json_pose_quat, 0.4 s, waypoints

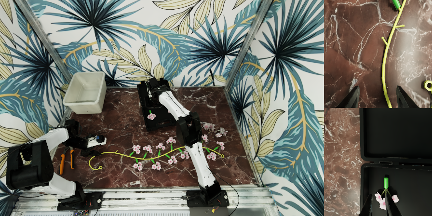R 511 -17 88, 33 31 -89, 25 -94 -24, 20. L 247 258 39, 6 -55 -83, -99 -12 0, 55. Camera -99 -74 880, 60 -2 -80, -2 -100 1
{"right": {"position": [0.511, -0.017, 0.088], "rotation": [0.142, -0.967, -0.102, -0.183], "gripper": 0.020}, "left": {"position": [0.247, 0.258, 0.039], "rotation": [0.195, 0.715, -0.636, 0.216], "gripper": 0.055}}

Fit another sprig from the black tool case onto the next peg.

{"right": {"position": [0.515, -0.018, 0.075], "rotation": [0.141, -0.973, -0.078, -0.168]}, "left": {"rotation": [0.194, 0.715, -0.636, 0.216], "gripper": 0.056}}
